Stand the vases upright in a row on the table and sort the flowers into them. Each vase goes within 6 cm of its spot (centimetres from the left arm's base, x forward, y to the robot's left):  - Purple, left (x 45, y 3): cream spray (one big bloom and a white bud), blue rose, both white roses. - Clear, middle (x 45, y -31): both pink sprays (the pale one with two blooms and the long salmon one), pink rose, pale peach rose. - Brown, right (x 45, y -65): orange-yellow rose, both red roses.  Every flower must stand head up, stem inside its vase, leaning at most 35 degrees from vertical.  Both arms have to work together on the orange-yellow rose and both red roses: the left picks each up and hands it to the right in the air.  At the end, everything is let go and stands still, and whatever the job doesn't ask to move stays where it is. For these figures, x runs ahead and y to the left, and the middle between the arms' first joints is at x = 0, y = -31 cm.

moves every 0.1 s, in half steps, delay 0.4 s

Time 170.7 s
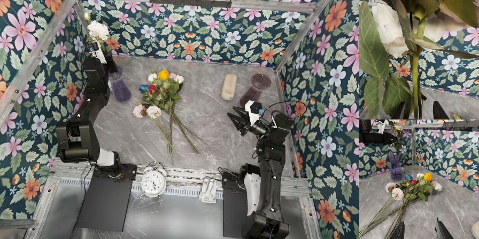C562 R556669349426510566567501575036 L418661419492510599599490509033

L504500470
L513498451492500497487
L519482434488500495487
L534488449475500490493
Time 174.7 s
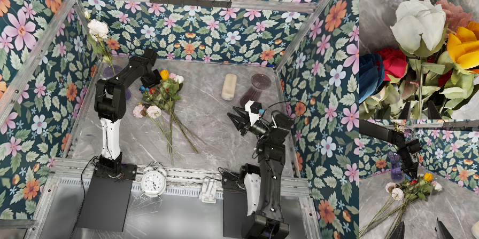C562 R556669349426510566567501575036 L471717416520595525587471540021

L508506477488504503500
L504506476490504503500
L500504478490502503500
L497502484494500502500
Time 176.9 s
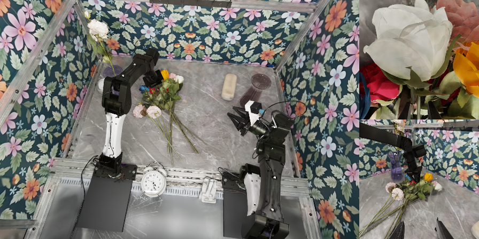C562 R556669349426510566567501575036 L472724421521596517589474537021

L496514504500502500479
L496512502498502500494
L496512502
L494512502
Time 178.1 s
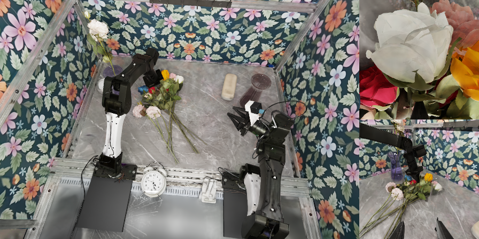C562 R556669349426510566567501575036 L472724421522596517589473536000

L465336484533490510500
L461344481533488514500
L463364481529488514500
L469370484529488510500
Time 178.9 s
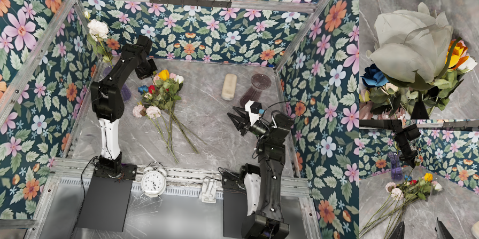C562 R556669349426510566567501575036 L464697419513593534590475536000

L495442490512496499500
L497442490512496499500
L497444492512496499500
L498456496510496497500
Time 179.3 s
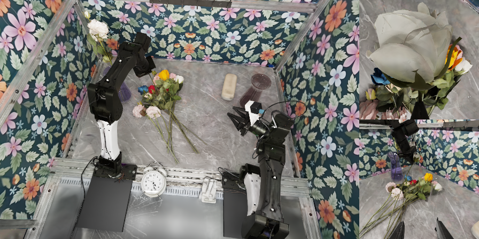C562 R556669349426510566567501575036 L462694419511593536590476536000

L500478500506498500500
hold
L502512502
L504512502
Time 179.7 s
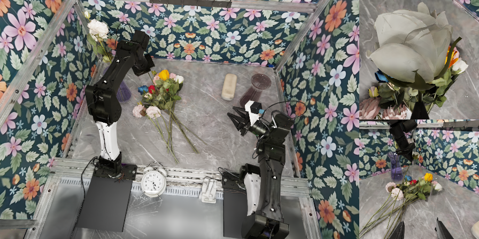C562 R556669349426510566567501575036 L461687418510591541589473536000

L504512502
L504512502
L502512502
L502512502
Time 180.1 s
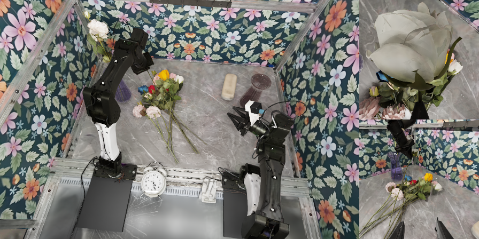C562 R556669349426510566567501575036 L461686418510590543589473536000

L500512502
L500512502
L500510502
L500510502
L500506502
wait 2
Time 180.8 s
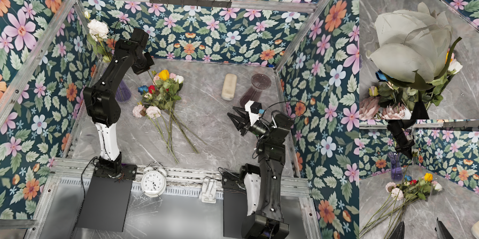C562 R556669349426510566567501575036 L462686418510590542589473536000

hold
L496486494504500502500
L489472489508500503500
L476436476521502511500
L465394460531504516500
L456348451546506521500
L467366466541506515500
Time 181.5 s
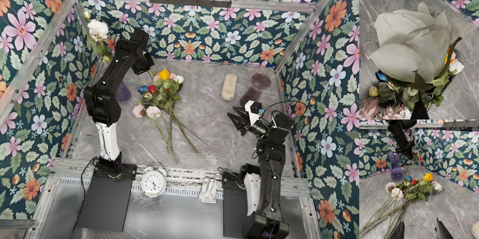C562 R556669349426510566567501575036 L461688418508591541590475537000

L461374465539506517500
L457386465538506521500
L453378455540506527500
L448352448548506529500
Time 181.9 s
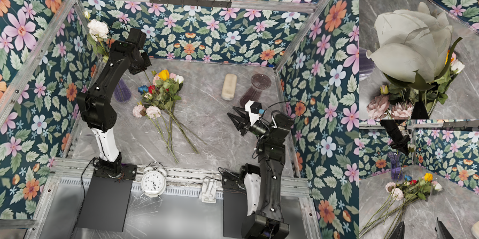C562 R556669349426510566567501575036 L456671412503583556592476531000

L446336446552506528500
L444338446552506528500
L446346450550504528500
L446346452550504528500
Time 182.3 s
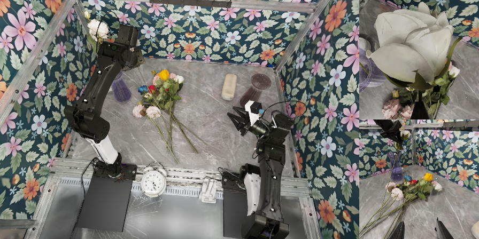C562 R556669349426510566567501575036 L451658406498575566595481525000

L446338452552504528500
L444328448554504528500
L457366459544502521500
L453368457544502521500
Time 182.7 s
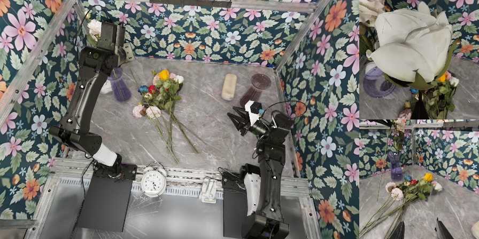C562 R556669349426510566567501575036 L444636398492556582598489517000

L453364455544502523500
L446344448550504526500
L463368455543504519500
L464362446545506519500
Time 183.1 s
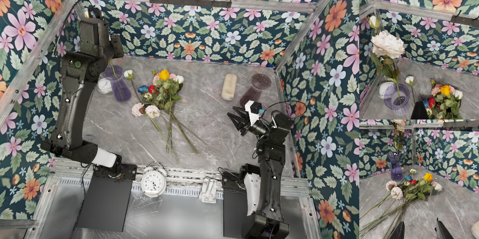C562 R556669349426510566567501575036 L439620392490541591599495513000

L468358444548508521500
L460342441552508524500
L461332435554512526500
L480368445544512521500
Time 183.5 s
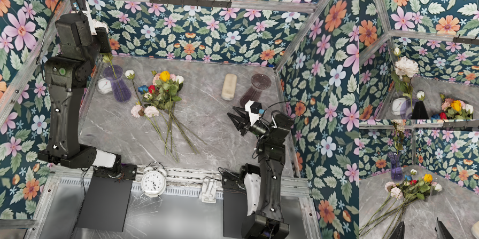C562 R556669349426510566567501575036 L432605387486525596599504514000

L492398473537514519500
L500432504528514520500
L498456526521512517500
L504468534519510513500
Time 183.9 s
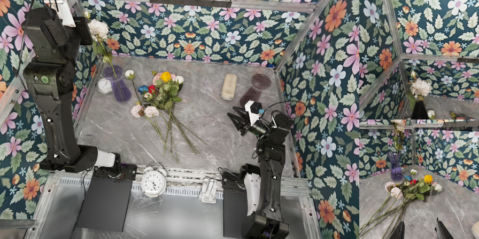C562 R556669349426510566567501575036 L422584379483502598598509517000

L508478531517510509500
L506478526517508507500
L503472516516506505500
L505468508516504505500
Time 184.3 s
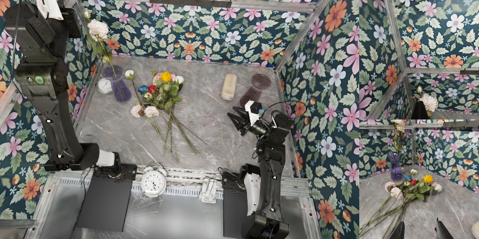C562 R556669349426510566567501575036 L421581383487496599598514514000

L504470506516504505500
L502474506514504505500
L502478506514504505500
L502476506514504505500
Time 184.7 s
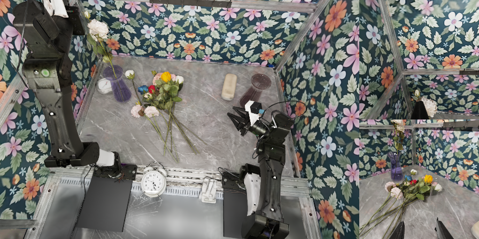C562 R556669349426510566567501575036 L421583388489496599598514512000

L502476502514504505500
L502470494514504505500
L501468492514502505500
L503468490512502505500
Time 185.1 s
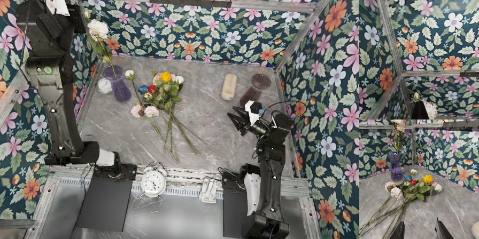C562 R556669349426510566567501575036 L421584391489495599598515512000

L503470490512502505500
L503470490512502505500
L503472488512502503500
L501478490508502503500
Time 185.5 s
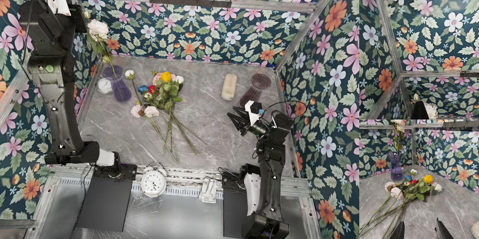C562 R556669349426510566567501575036 L421584392489494599598515512000

L501486490
L499492490
L501494490
L499494492
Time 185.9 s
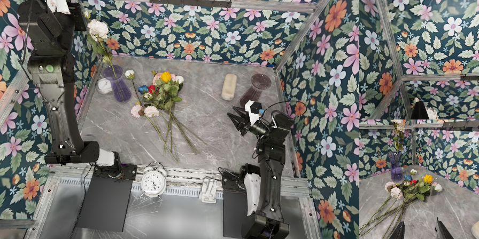C562 R556669349426510566567501575036 L422582392490490599598516511000

L499496492
L500496494
L500498496
hold
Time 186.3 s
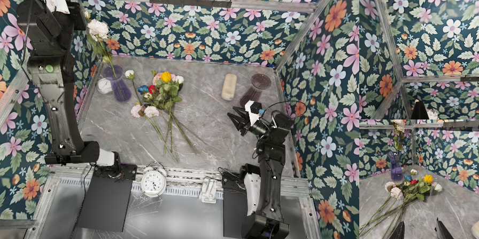C562 R556669349426510566567501575035 L422581391491489599598516511000

hold
hold
L506516500496498496526
L512530497490498495526
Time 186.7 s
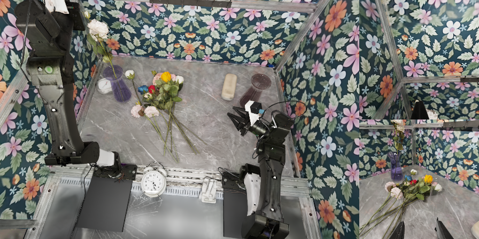C562 R556669349426510566567501575035 L422581391491489599598516511000

L524558496481494491518
L530584498471492488500
L526600504467488486500
L520608505463484485500
L518616505461482485500
L522618502459482485500
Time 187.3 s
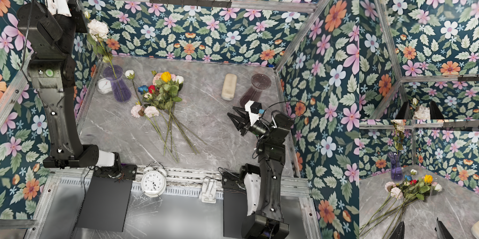C562 R556669349426510566567501575035 L427585388492493599598515509026

L508592501469482488500
L510590499469482490500
L514598495467482488500
L526610492463484487500
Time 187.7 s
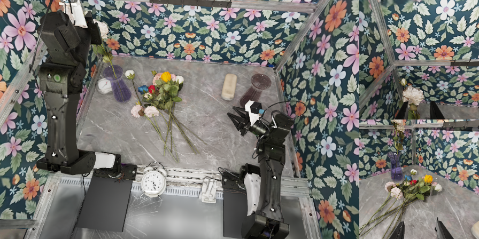C562 R556669349426510566567501575035 L433597387489509599599510510026

L514590495469484490500
L512592493469482492500
L516600495467482492500
L528618496461484491500
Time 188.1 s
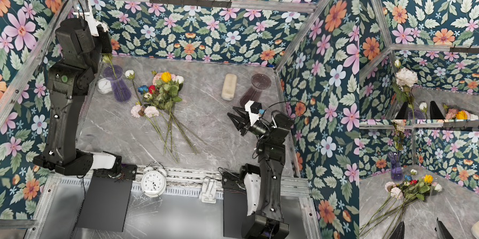C562 R556669349426510566567501575035 L437606387486520597599507513026

L518598499468484494500
L518600499466484494500
L522606494464484495500
L529620492460484495500
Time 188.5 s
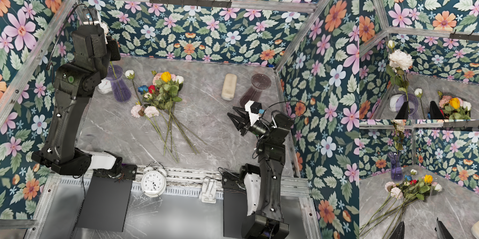C562 R556669349426510566567501575035 L441617384484533593599501516026

L520600493466486498500
L517602491466484500500
L519602487466482498500
L527614486462484497500
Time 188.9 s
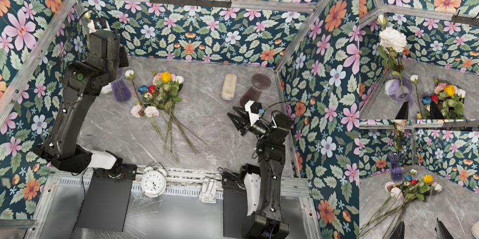C562 R556669349426510566567501575035 L446626384484544589598498519026

L517598489468486502500
L515600487466486502500
L521600482466486498500
L531612480460486497500
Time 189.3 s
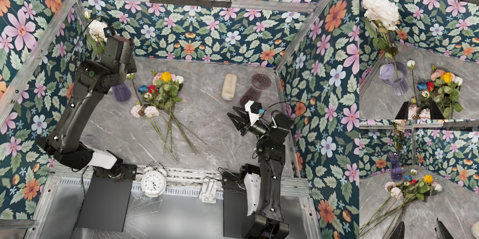C562 R556669349426510566567501575035 L451637383484555582597495523026

L523598482466490500500
L523602480464490501500
L524602476464490499500
L532614474460490497500
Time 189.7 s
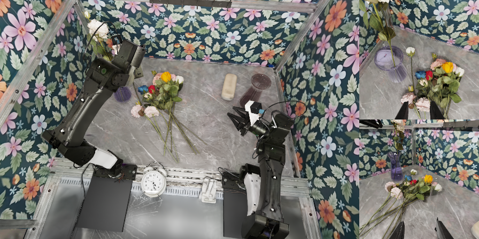C562 R556669349426510566567501575035 L454647382482565574596493529026

L524598476464492501500
L522598474464492501500
L524598472462490501500
L530612468458490499500
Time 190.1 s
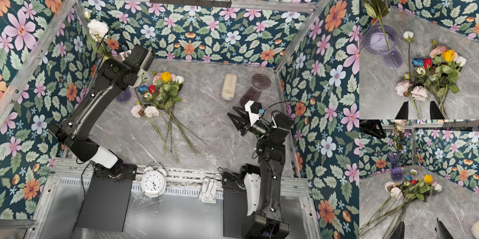C562 R556669349426510566567501575035 L459658381484574565594492533026

L520596470464492503500
L518598469462492503500
L522596468464492501500
L530610468460490499500
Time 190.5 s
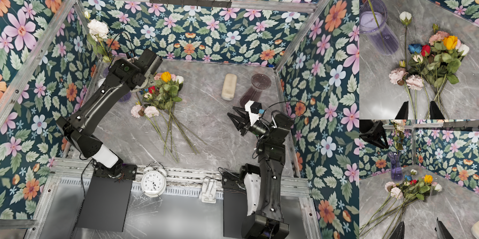C562 R556669349426510566567501575035 L465670380487584553592491537026

L520594468464492503500
L522594468464492501500
L524594466464492499500
L527608464460492499500
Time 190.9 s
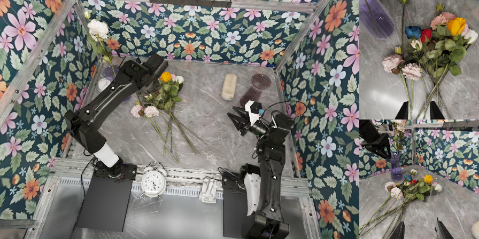C562 R556669349426510566567501575035 L469679379489589544591491541026

L518592467464492503500
L518592465464492503500
L519594463464492501500
L521604458460492499500
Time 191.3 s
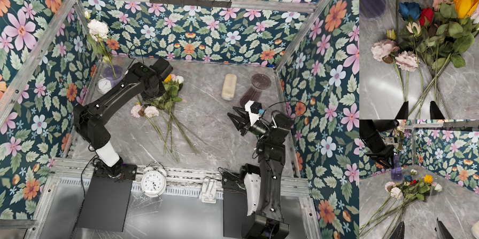C562 R556669349426510566567501575035 L474689378493594532589491545026

L513592459464492503500
L507584461466492504500
L503574464470494506500
L499574462470494506500
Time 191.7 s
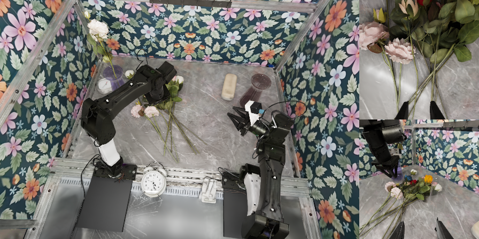C562 R556669349426510566567501575035 L480701377498598520587492548026

L493574460473494508500
L491566461475494510500
L489558461475496512500
L485550463477496514500
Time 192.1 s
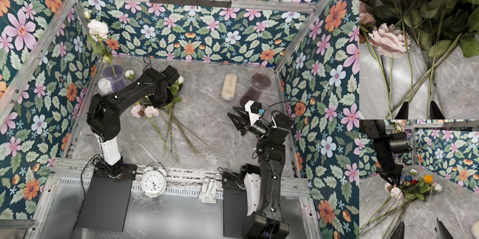C562 R556669349426510566567501575035 L483708376502599514586491550026

L479548463479496514500
L477548462479498514500
L477550462479498516500
L477552462479498516500
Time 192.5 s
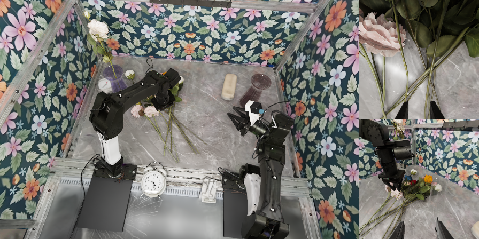C562 R556669349426510566567501575035 L486712376505599510585491551026

L477550462479498516500
L475546460479498516500
L475538460481498515500
L473536460481498517500
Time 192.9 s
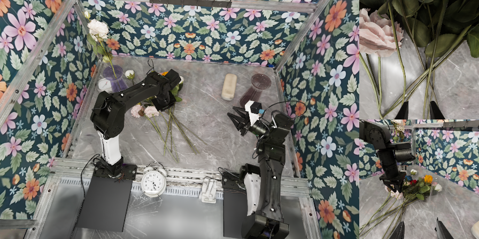C562 R556669349426510566567501575035 L486714376506599510585490551026

L473536460481498517500
L471534460481498517500
L471530464483498515500
L478518472487498513500
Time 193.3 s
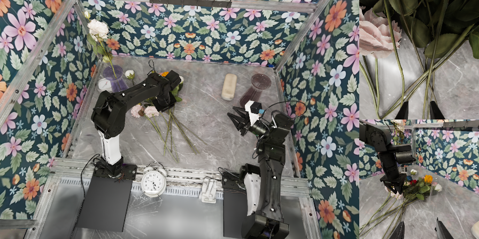C562 R556669349426510566567501575035 L487716376506599509585490551026

L487506483493498509500
L493502490496500504500
L496500496
hold
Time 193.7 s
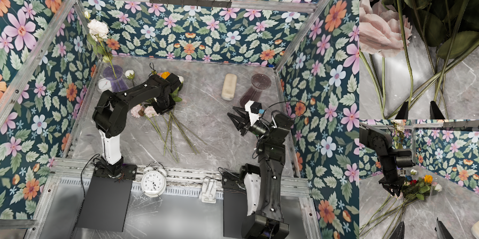C562 R556669349426510566567501575035 L484720373501600503585498553026

hold
hold
L498506506502498502500
L497514508
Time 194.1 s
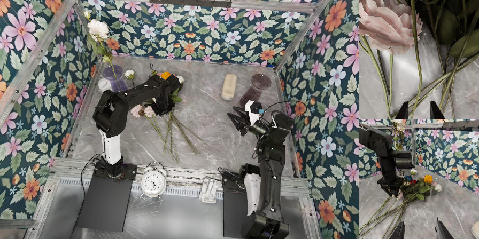C562 R556669349426510566567501575035 L483720371499600500585500553026

L495534514502492502500
L493552521502488500500
L496560522502488500500
L500558524504490498500
L502540524506492496500
L502528524508494495500
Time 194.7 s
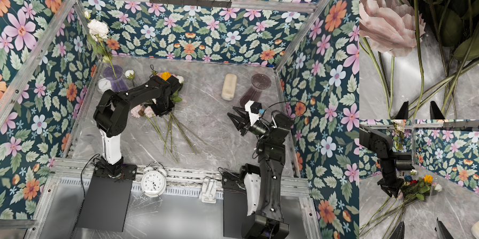C562 R556669349426510566567501575035 L482724371497600499584503554026

L502514522508494495500
L499508518506496496500
L499506516504496496500
L497504514504496498500
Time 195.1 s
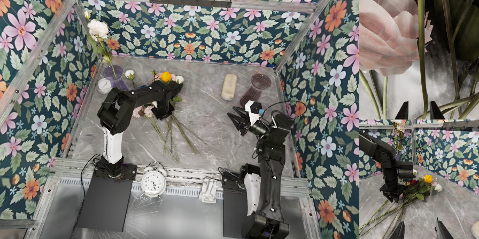C562 R556669349426510566567501575035 L482731371496600499583504556026

L497502514504496498474
L497502512502496498474
L497504510502496498491
L499502508
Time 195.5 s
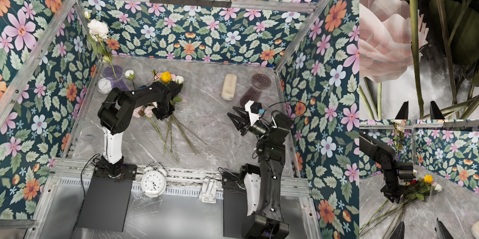C562 R556669349426510566567501575035 L482732372497600500583502556026

L500502506
L502502504
L500490506
L499478508
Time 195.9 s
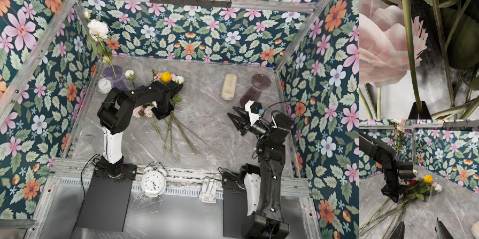C562 R556669349426510566567501575035 L482732373498600500582501557004

L495444512504500502497
L491408517506500504497
L489368517515500511497
L485340511521502517497
L480324501528502522497
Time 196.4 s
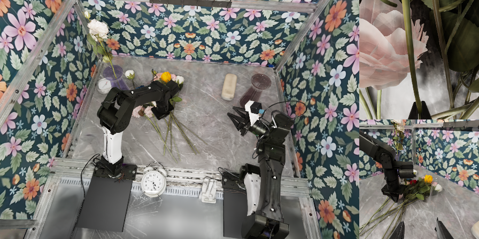C562 R556669349426510566567501575035 L481730375498600501581501558004

L477316494532502526497
L477348486526502524497
L473380482520502523497
L470424480509500517497
